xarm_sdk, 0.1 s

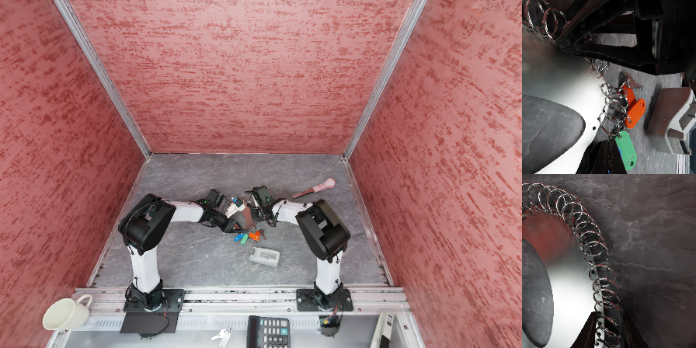R 346 -60 17, 38 30 -88, 36 -92 -16, 23. L 267 10 20, -14 -79 -59, -62 -40 68, 1. Camera -125 -58 894, 63 -2 -78, -1 -100 2
right.set_servo_cartesian([346.4, -59.6, 16.5, -169.9, -27.1, 16.6])
right.set_gripper_position(213)
left.set_servo_cartesian([266.8, 10.1, 20.2, 131.2, -25.8, -30.9])
left.set_gripper_position(11)

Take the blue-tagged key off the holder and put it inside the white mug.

right.set_servo_cartesian([343.4, -61.5, 16.6, -169.8, -26.6, 16.6])
right.set_gripper_position(0)
left.set_servo_cartesian([267.9, 8.0, 23.5, 131.5, -19.0, -27.1])
left.set_gripper_position(0)
